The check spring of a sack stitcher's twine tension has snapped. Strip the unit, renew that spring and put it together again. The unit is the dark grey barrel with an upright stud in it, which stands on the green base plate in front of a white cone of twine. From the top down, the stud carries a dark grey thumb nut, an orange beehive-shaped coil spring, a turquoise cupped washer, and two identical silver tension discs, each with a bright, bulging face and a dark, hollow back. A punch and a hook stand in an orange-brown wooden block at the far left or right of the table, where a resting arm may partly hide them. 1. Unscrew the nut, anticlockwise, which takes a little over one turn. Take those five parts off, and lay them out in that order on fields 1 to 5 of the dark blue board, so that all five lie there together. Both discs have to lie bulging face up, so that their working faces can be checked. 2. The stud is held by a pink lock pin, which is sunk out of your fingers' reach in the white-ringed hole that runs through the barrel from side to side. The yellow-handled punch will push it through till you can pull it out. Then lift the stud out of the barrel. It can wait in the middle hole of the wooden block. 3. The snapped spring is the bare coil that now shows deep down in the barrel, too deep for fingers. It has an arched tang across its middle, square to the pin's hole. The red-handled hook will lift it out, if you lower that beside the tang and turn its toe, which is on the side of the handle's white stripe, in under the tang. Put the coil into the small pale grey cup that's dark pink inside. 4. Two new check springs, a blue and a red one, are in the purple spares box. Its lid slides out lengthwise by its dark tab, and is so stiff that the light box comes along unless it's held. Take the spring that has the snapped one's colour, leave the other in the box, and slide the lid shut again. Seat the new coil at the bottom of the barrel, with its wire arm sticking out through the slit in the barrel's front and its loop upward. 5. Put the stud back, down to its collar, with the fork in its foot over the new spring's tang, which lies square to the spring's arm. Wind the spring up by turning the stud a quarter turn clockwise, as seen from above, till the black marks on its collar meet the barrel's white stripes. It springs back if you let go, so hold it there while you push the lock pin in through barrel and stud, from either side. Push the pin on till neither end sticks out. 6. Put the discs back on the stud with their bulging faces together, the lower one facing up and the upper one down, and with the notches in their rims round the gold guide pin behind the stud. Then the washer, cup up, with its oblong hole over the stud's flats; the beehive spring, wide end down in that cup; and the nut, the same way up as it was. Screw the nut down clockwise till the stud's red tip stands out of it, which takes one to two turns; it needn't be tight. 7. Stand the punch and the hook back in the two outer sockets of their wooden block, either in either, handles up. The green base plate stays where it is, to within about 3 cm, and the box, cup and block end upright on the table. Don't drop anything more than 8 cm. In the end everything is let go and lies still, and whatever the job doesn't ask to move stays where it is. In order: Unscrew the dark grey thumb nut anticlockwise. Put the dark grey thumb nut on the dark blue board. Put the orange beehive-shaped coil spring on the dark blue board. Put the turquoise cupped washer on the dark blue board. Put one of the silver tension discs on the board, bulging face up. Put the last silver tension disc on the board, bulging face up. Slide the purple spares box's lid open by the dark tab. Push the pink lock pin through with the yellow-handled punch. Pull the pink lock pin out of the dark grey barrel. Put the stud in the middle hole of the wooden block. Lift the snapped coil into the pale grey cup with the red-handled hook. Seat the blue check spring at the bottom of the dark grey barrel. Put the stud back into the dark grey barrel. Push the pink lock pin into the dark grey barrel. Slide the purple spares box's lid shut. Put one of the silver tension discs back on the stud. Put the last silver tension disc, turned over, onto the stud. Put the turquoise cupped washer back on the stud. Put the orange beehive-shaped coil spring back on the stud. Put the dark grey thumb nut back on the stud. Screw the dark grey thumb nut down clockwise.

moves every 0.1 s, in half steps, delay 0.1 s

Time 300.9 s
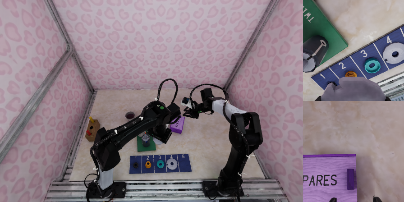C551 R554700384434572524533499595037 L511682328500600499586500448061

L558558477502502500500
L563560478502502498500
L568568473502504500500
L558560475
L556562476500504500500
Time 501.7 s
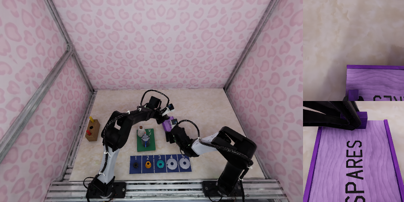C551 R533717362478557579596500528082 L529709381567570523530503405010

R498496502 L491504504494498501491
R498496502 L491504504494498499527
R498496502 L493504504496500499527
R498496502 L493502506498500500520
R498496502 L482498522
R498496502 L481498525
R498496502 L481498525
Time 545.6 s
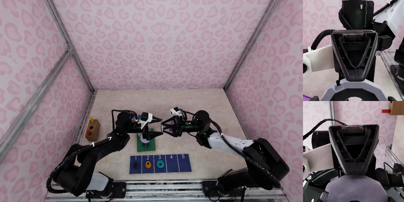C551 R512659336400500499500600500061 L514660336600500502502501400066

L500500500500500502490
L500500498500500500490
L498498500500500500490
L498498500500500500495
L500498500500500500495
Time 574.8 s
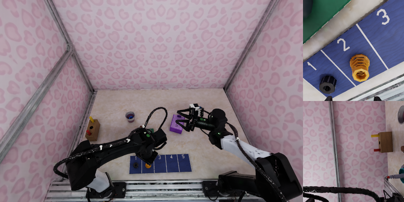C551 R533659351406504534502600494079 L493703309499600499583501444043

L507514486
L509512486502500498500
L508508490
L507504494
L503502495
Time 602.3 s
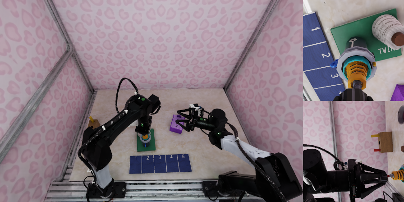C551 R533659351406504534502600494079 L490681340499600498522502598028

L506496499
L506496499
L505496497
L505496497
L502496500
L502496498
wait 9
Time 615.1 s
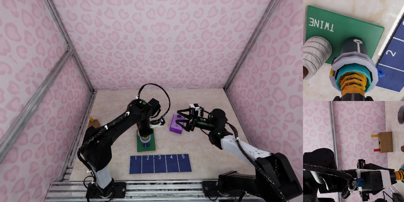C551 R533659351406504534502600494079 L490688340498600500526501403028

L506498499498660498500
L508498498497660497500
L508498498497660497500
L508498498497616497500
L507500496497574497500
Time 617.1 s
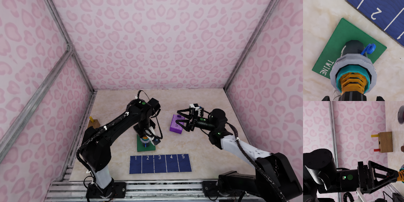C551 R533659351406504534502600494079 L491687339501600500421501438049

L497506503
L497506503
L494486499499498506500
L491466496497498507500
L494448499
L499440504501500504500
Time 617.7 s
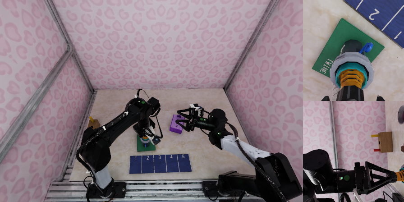C551 R533659351406504534502600494079 L491682339502600501422502438049

L496464501
L494490499497500507500
L493506497495500507500
L496508501497500507500
L497508503
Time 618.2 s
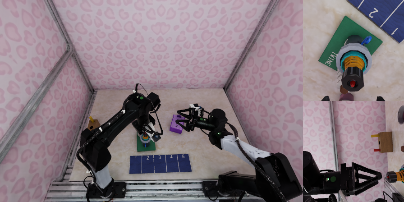C551 R533659351406504534502600494079 L490677339502600501422502438049

L499508504
L499506504
L501502504
L501498504
L501496504
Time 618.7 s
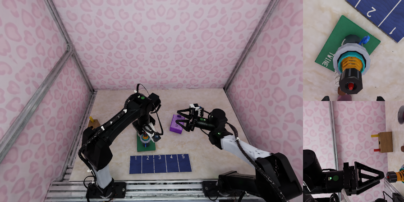C551 R533659351406504534502600494079 L490678339499600500422499437049

hold
hold
hold
hold
hold
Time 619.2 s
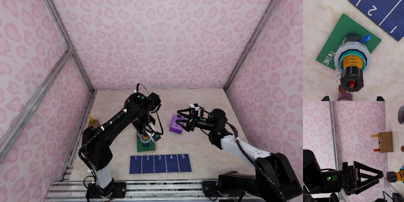C551 R533659351406504534502600494079 L490678340499600500422500437049

hold
hold
hold
hold
hold
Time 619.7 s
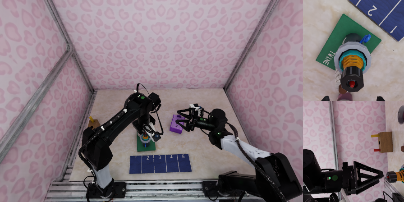C551 R533659351406504534502600494079 L490678340499600500422500437049

hold
hold
hold
hold
hold
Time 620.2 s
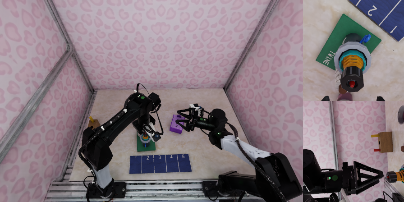C551 R533659351406504534502600494079 L490678340499600500422500437049

done
